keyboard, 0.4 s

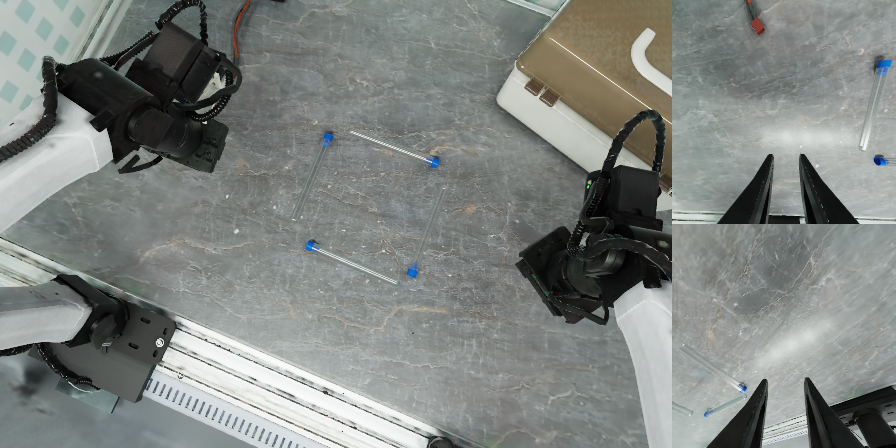R 276 653 34, 0 100 -1, 54 -1 -84, 34. L -191 652 224, 6 98 17, 93 1 -37, 29. Camera 751, 0 99 17, 100 0 0

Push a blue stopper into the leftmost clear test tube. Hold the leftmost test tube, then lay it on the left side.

R> x1 L> f1
